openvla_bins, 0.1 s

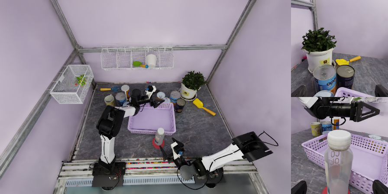R 129 276 705, -49 -63 60, 87 -41 28, 88. L 106 -8 851, 96 -22 15, 27 74 -61, 88. Camera 876, 0 -62 -78

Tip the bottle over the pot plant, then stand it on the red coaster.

done
